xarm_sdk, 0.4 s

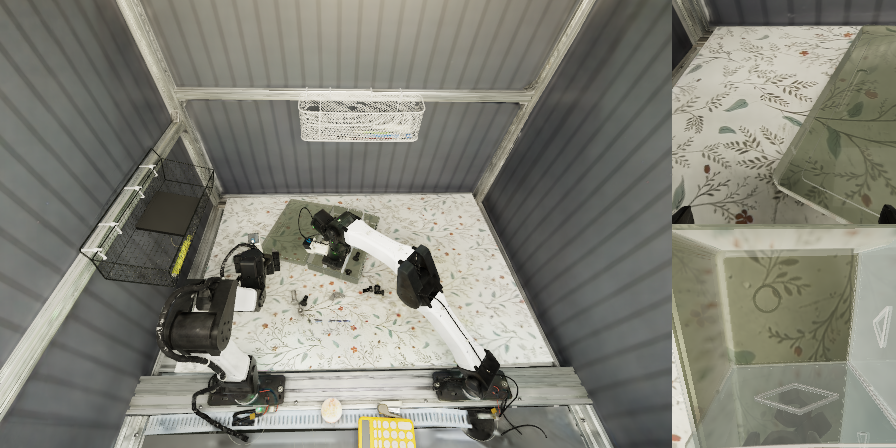R 374 66 44, 9 10 -99, 93 -37 5, 23. L 399 326 81, 89 19 -42, 16 -98 -9, 94. Camera -129 71 877, 63 -1 -77, -2 -100 0
right.set_servo_cartesian([374.0, 66.2, 44.2, 177.2, -7.4, 68.8])
right.set_gripper_position(208)
left.set_servo_cartesian([398.8, 326.5, 80.7, -167.9, -64.8, -1.5])
left.set_gripper_position(850)

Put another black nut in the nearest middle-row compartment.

right.set_servo_cartesian([381.2, 73.1, 50.9, 175.2, -10.6, 69.1])
right.set_gripper_position(0)
left.set_servo_cartesian([398.8, 326.7, 80.8, -167.9, -64.9, -1.5])
